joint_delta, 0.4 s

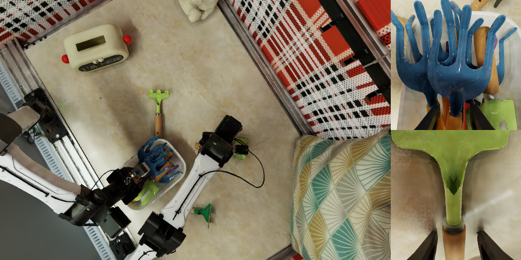R joints 24 144 128 -74 0 58, 446 -107 15, 0 0 -100, -57 -82 0, 46. L joints -76 115 85 -53 -36 -81, 196 -58 75, 59 6 -81, 13 -99 2, 34. Camera 401 -72 892, 3 5 -100, 85 -52 0

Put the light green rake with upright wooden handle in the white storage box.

R500500500500500501454 L481471614341502474501
